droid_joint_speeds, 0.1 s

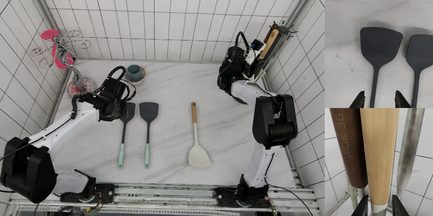R joints 9 113 78 33 72 2, 505 -382 271, 46 -89 -1, -89 -46 1, 26. L joints -23 77 57 -44 -8 -32, 303 206 133, 45 -3 -89, 16 -98 11, 35. Camera -126 30 850, 54 -1 -84, 2 -100 2

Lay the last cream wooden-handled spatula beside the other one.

[0.00, 0.00, 0.00, 0.00, 0.00, 0.00, 0.73, 0.00, -0.01, 0.00, 0.03, -0.01, -0.04, 0.61]
